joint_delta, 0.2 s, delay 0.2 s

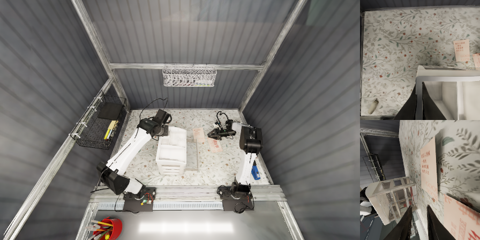R joints -7 127 83 -53 -66 -7, 397 -194 63, 5 92 -39, -4 -39 -92, 25. L joints -31 85 91 -68 -14 -25, 319 167 248, 49 0 -87, -4 -100 -2, 9. Camera -106 47 894, 63 0 -78, 0 -100 0

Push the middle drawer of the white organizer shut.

R513380350551474509501 L500500500500500500491
